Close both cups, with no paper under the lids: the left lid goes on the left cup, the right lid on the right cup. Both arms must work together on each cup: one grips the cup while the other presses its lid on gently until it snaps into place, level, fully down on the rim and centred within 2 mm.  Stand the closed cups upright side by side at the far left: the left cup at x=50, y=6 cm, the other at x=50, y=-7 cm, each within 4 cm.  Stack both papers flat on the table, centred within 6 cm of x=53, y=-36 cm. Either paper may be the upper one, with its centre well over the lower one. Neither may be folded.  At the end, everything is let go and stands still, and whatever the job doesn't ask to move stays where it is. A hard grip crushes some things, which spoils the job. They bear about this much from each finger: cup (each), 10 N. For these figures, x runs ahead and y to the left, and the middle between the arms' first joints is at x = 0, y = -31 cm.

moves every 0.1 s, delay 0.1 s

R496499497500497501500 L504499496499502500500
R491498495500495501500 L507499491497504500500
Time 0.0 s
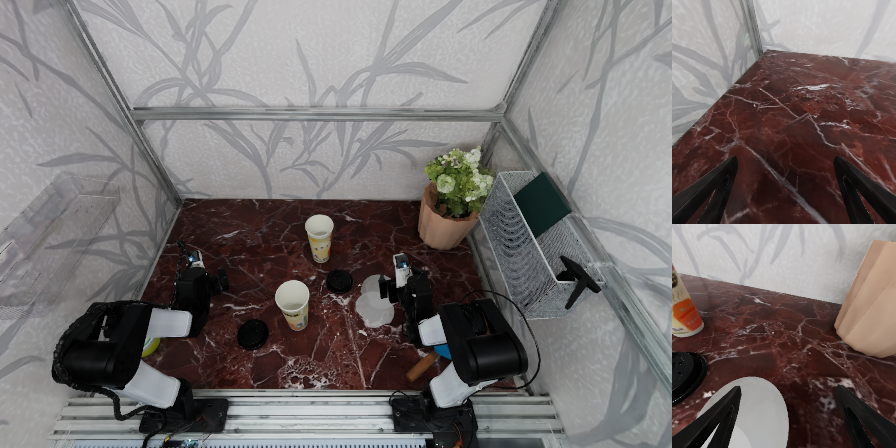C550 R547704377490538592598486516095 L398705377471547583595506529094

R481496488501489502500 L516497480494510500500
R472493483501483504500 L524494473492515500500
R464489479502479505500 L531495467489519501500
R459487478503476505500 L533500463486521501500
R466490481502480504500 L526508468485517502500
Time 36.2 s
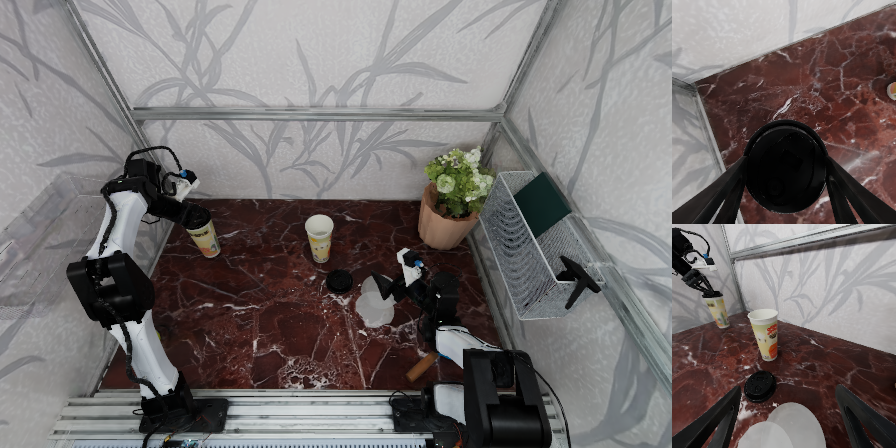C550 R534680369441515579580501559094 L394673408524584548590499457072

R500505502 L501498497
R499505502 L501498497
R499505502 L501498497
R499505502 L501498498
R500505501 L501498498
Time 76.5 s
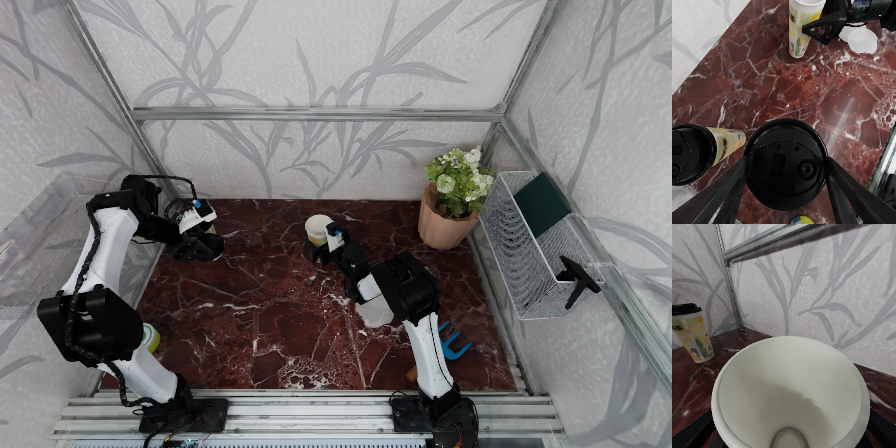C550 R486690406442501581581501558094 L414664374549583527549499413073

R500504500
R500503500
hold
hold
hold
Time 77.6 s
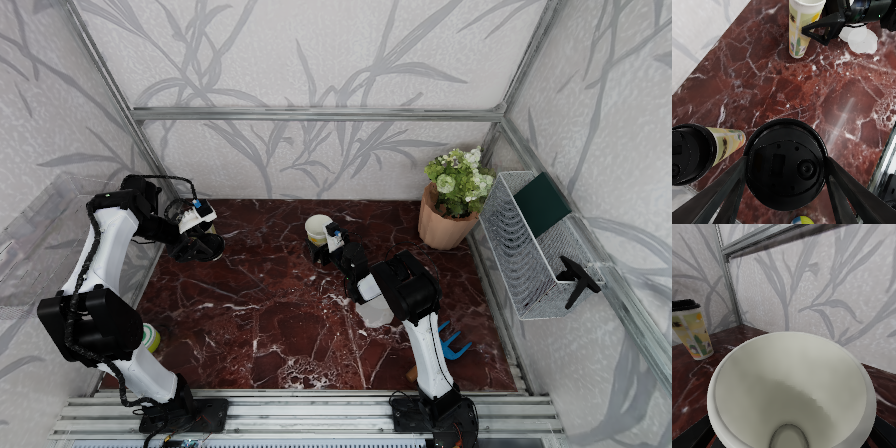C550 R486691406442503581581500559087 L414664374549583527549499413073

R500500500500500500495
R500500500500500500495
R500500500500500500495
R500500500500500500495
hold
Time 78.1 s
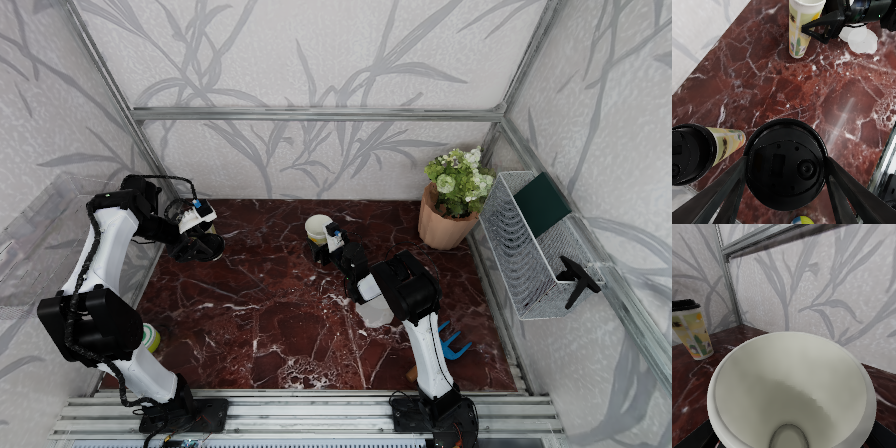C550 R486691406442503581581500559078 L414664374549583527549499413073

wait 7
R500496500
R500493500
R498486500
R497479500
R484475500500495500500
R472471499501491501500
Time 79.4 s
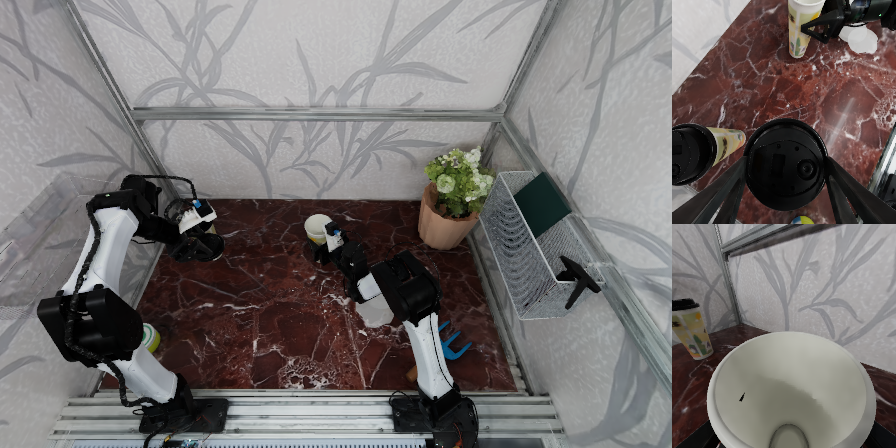C550 R485691406441506581581500559078 L414664374549583527549499413073

R460471499502486502500
R454476497502484502500
R453486496500483501500
R453498496499482499500
R453508496497482498500
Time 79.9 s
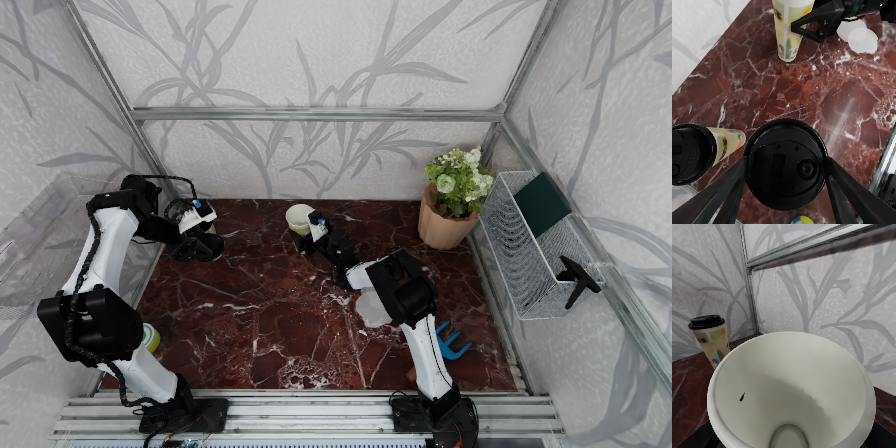C550 R468681407429500570570500571078 L414665374549583527549499413073

R454509495497482498500
R454505495498482499500
R453502494498481499500
R454501494498482499500
R454502494498481499500
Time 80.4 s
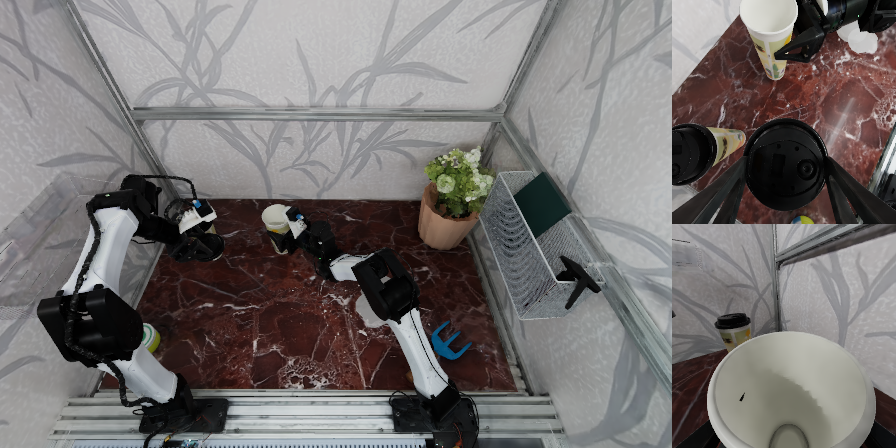C550 R449682408416501554554500584078 L414665374549583527549499413073

R454504493498481498500
R455505494497482498500
R457509493497482498500 L500501505
R458511493497482498500 L500502511
R470518493497486497500 L501504522
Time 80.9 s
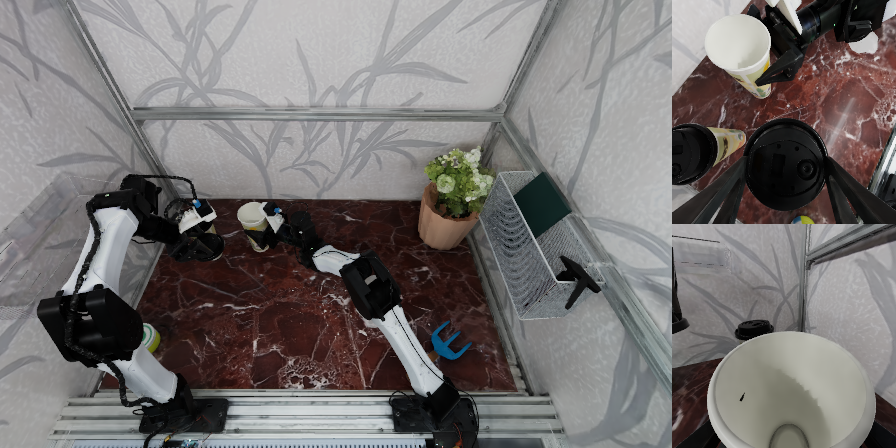C550 R431681408407499536536499593078 L414663375549583528549501413073

R483523493496490497500 L503510532
R494525494496494497500 L504514537497499499500
R498519497497496498500 L504514535496499499500
R499512498 L502511528497499499500
R500504499 L502509523
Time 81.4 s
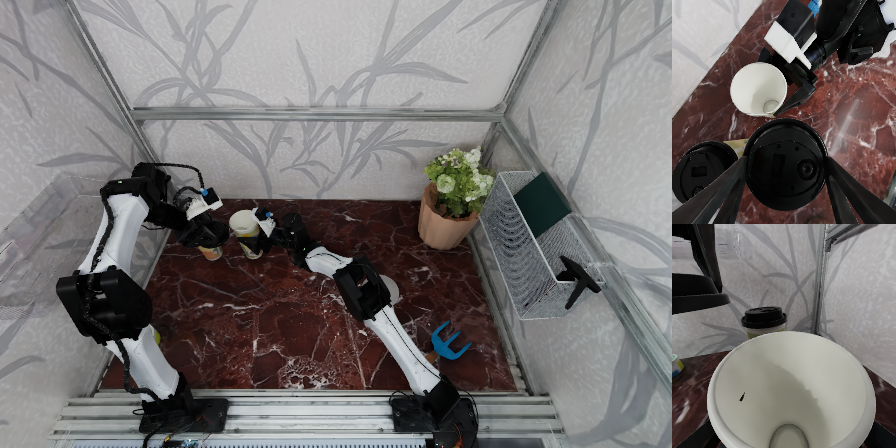C550 R426690406404504529529502596078 L415665388549583528548501412073

R500500499 L502509518497499499500
R500499499 L503509516497499499500
L503511512496499499500
R500500499 L502511509496499499500
L502510507496499499500
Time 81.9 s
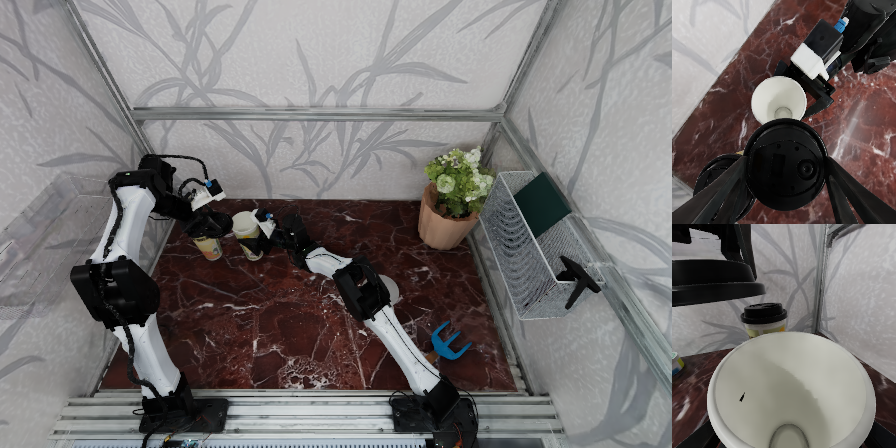C550 R426691406404504529529502596078 L415666395549582529549502413073

L502510507496499499500
L502510508496499500500
L502511508496500500500
L502511506496500499500
R501498500 L501511503496500499500
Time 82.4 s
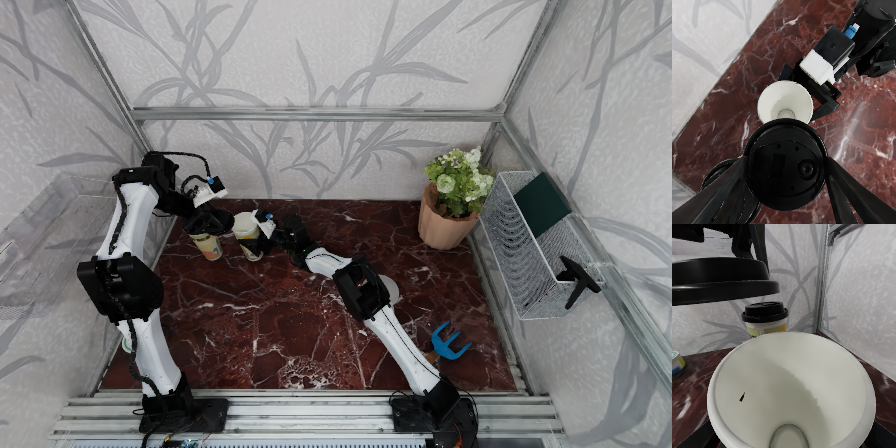C550 R426691406404504528528502596078 L416666398549582529549502413073

R501498501 L501510501496499499500
R501498501 L501509501496499499500
R501498502 L501509501497500499500
R501499501 L501509501497500499500
L501509500497500499500
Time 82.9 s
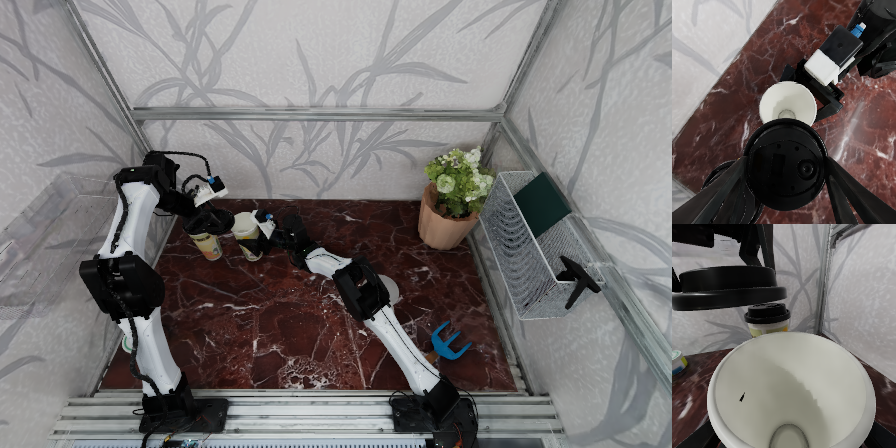C550 R426691406404503527527502596078 L416667398549583528549501413073

L502506500
L502503499
L501501499
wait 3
L504501501
L507502503
L516504507
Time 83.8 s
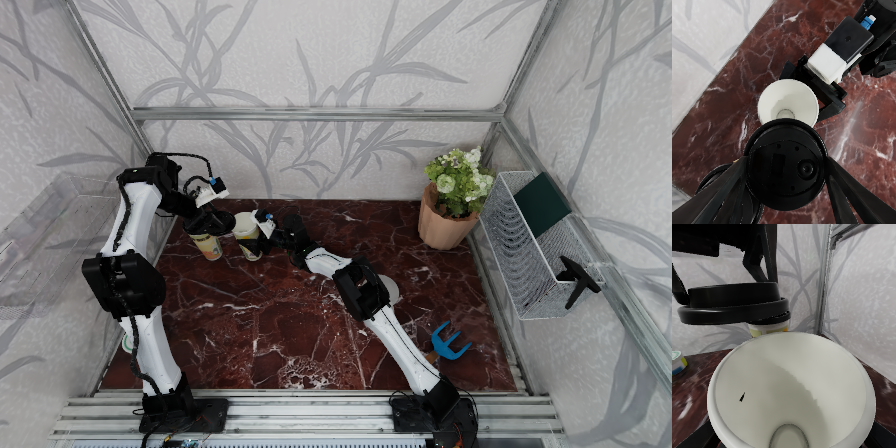C550 R426690406404503527527502596078 L416668399549583527549499413073

L523505511
L527507516
L527506520
L520503519503498502500
L514502518503497502500
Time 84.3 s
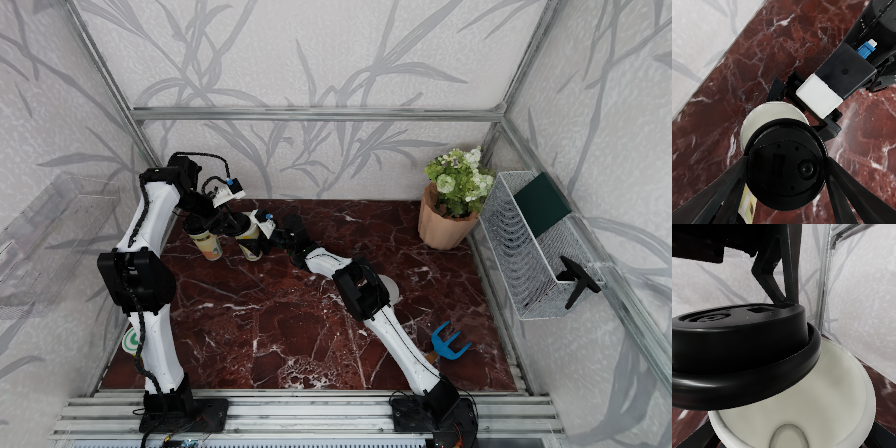C550 R426690406404503527527502596078 L428673402551583522547495412073

L506502513503497502500
L500505511503497502500
L497508508502498502500
L496511506
L496512503
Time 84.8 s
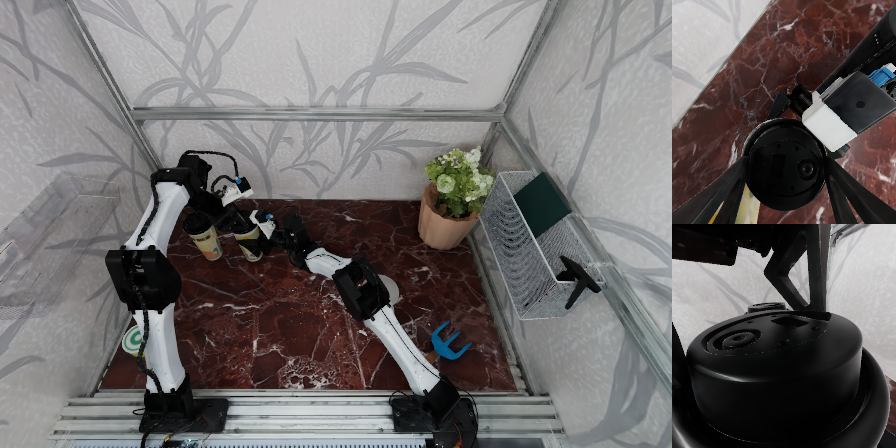C550 R426691406404504527527503596078 L430674405550583525548497412073

R500497500 L496513500499499502500
R500497500 L496509497
R500497500 L497507496498499502500
R500497501 L496510495497499503500
R500497500 L496512494496499503500
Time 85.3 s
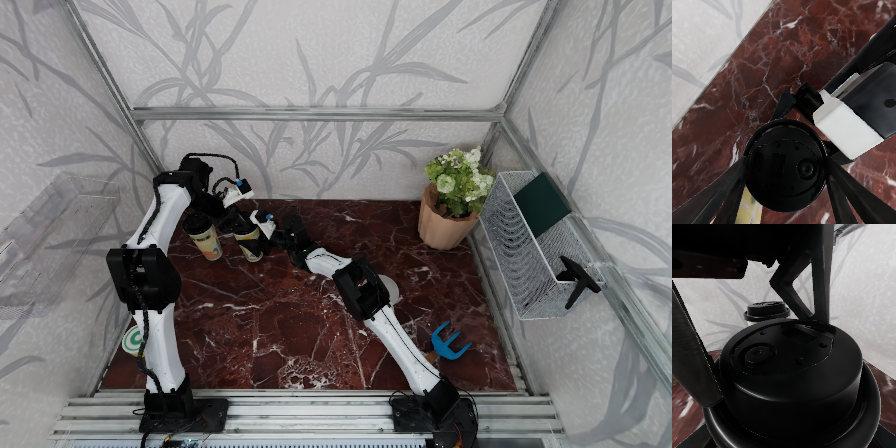C550 R426691406404504527527503596078 L430677406550583526549498413073

R500497500 L495514494496499503500
R500497500 L495516493495499504500
R500498500 L495516494495499504500
R500498500 L495516494495499504500
R500497500 L495516494495499504500
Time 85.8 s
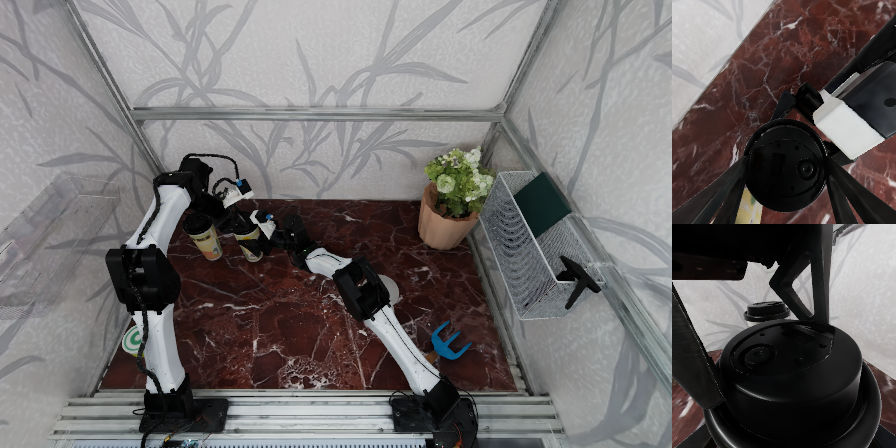C550 R426691406404504527527503596078 L430677406550582527549498413073

R500497500 L495516494495499504500
R500498500 L494516494495499504500
R500498500 L495516494495499504500
R500498500 L495516494495499504500
R500498500 L495517494495499504500
R500498500 L494516494495499504500
R500498500 L494516494495499504500
R500498501 L495516494495499504500
R500498501 L495516494495499504500
R500498500 L495516494495499504500
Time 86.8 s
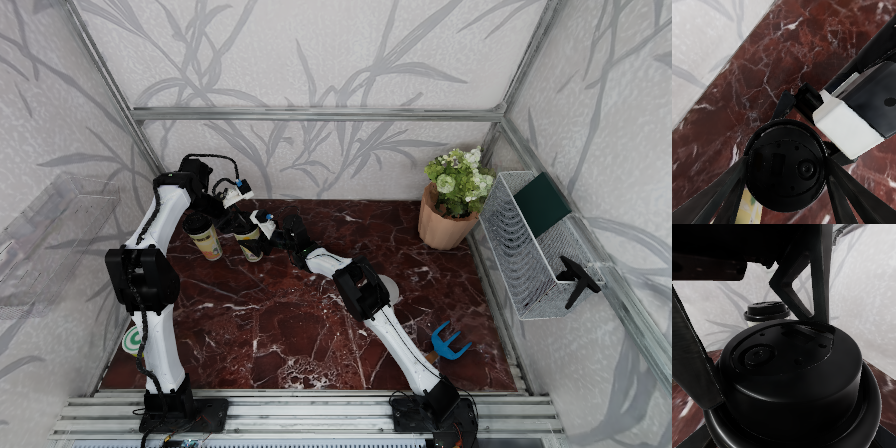C550 R426691406404504527527503596078 L430677406550582527549499413073

R500498500 L495516494494499504500
R500498500 L495516494494499504500
R500498501 L495516494494499504500
R500498500 L495516494494499503500
L495515494494499503500
L496515494495500503500
L496515494495500503500
L496515494494499503500
L495515494494499503500
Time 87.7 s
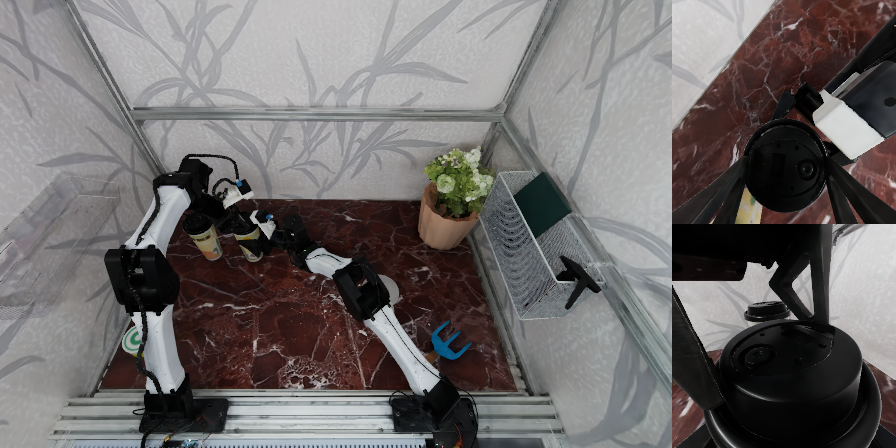C550 R426691406404504527527503596078 L430677406550582527549499413073

L496515494494499503500
L496515494494500503500
R500498501501501501517 L496515494494500503500
R500498501501501501517 L495515494495499503500
R500502500500500499510 L496515494494499503500
R500509501497500497500 L496515494494499503500
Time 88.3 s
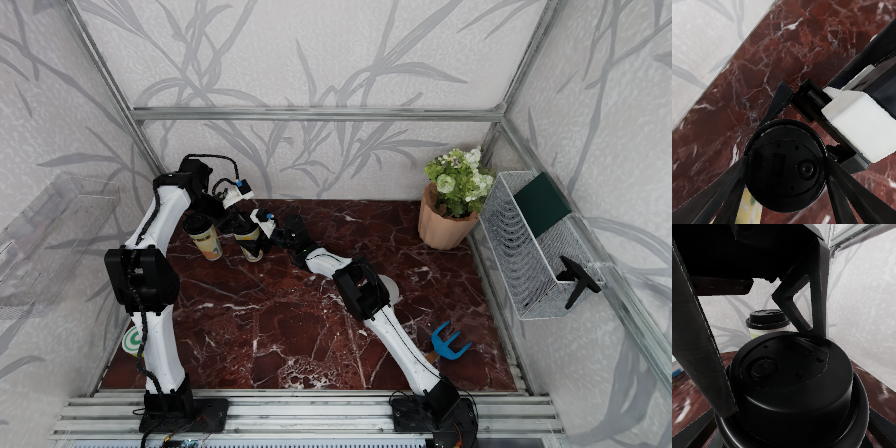C550 R426688406404499527527499596094 L430677406550582527549499413073

R500511500496500496500 L496515495494500503500
R499511500496500497500 L496515495494500503500
R501509500496500497500 L496513495495500503500
R503507499497500498500 L497511496495499503500
R514504497 L498508497497500502500
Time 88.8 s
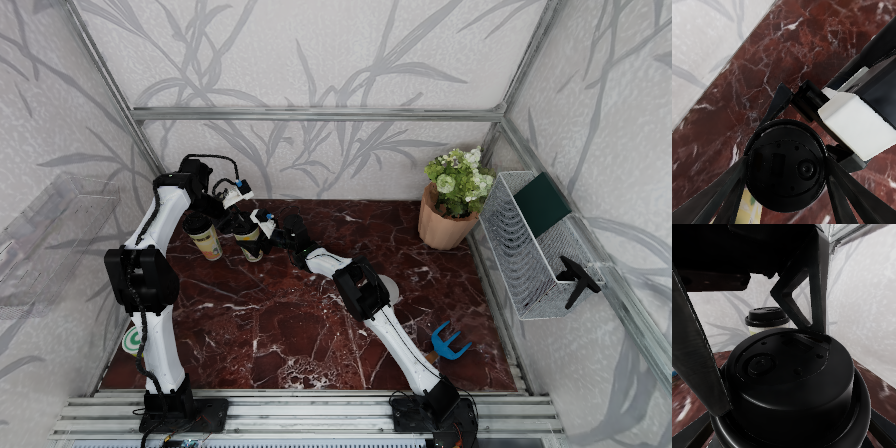C550 R426690406404501527527501596094 L430677406550582527549499413073

R523502493 L499504498498500502500
R534494490 L500502499499500501514
R542476491504500503500 L500501499
R537466493507499505500 L501499501500500500495
R536466491507498504500 L500499501500500500495
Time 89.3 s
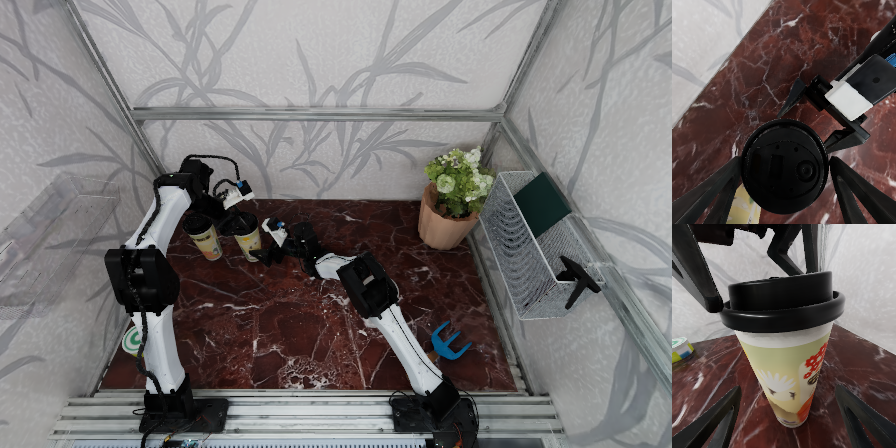C550 R439697402405510529530507595094 L430677405549583527549499413081

R536473488506498502500
R536483484504497499500 L499499502
R539487485503498497500 L499499502
R540489486503498495500 L499499502
R542491484503498494500 L499499502
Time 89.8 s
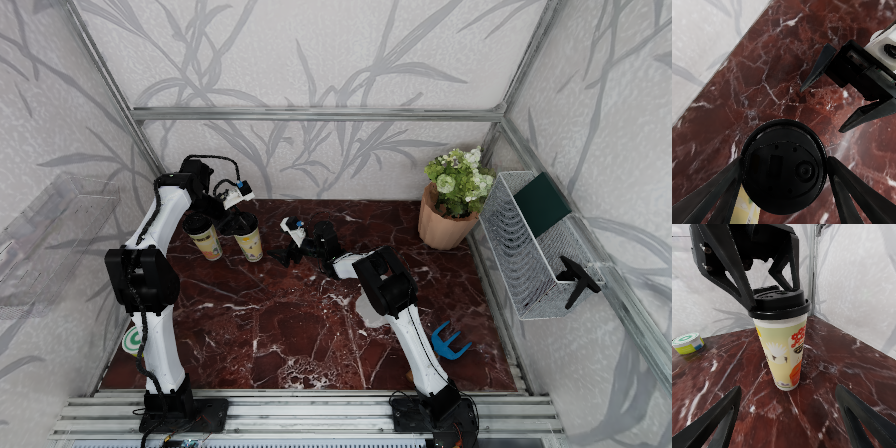C550 R454694398406513530531506595094 L430677405549583526549499413080

R530492487503497495500 L499499502
R530496486501497494500 L500498502
R533501485500497493500 L500498502
R540505481498498491500 L500498501
R532502486499498493500 L500498501
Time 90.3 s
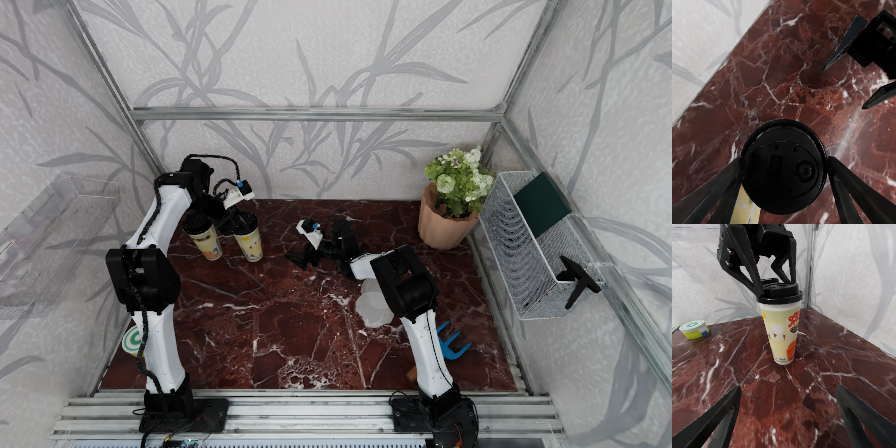C550 R468694394407521531533504594094 L430677405549583526549498413080

R532501486499498493500 L500495501
R533503483498497493500 L500492501
R540507479497497491500 L500490501
R532505484497497493500 L501489500
R533504484498497493500 L501484499503499498509
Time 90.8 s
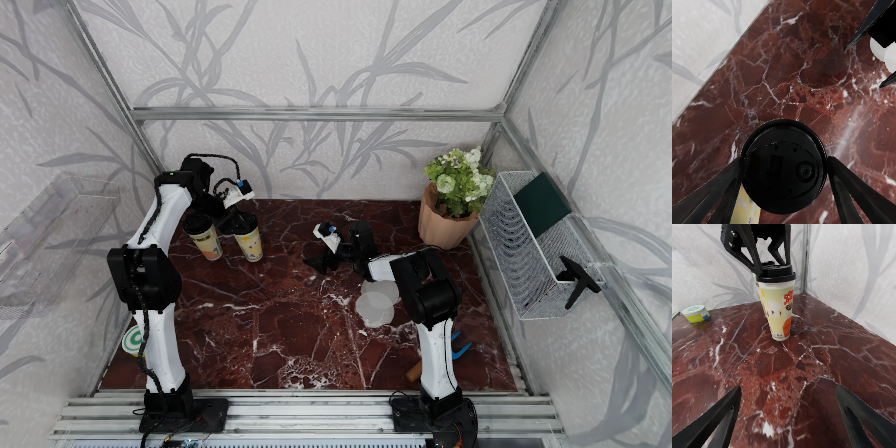C550 R483695391411530533535502593094 L430677405548584525550497413080

R534507481497497492500 L501478499505498496509
R540510477495497491500 L501472499506497495505
R531506481496497493500 L503472498506498495500
R531506481496496493500 L503465495508495492505
R533508478496496493500 L502458493510493489505
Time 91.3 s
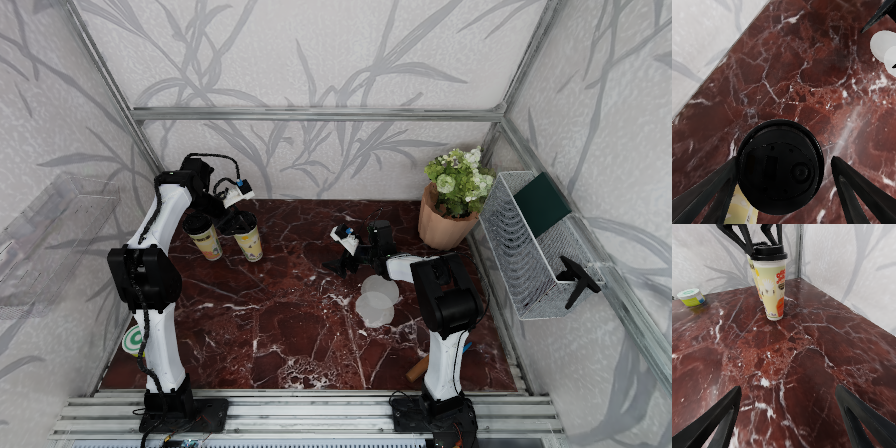C550 R497696389415540534538500593094 L430677405549584525551496414091

R539511474494496492500 L501451492512491487500
R531508478495496494500 L501452497513493488500
R531507478495496494500 L499451497515492489500
R531508475495496494500 L498453494515491490500
R537509473494496493500 L495452489515490490500
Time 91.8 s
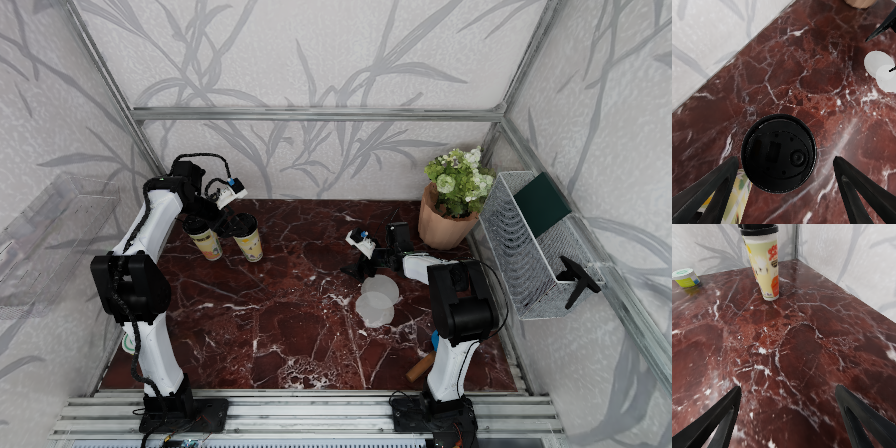C550 R511699384420550533538500592094 L428673400551580532561493421093

R530506476495497495500 L496452494515492492500
R530507476494496495500 L492454492515491494500
R530508474494496494500 L489459488513490495500
R536509473494497493500 L485465480511487496500
R529504479495497495500 L487464486512490497500
